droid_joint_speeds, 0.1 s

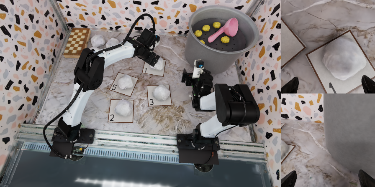R joints 1 89 13 60 0 -4, 365 -293 105, 96 2 -27, 4 -100 8, 92. L joints -39 134 111 -34 -2 -1, 460 -57 81, 45 -32 -83, -59 -81 -1, 91. Camera -169 -36 844, 45 2 -89, 5 -100 0

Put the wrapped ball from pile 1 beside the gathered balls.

[0.00, 0.00, 0.00, 0.00, 0.00, 0.00, 0.00, -0.05, 0.05, 0.09, -0.04, -0.01, -0.01, 0.01]
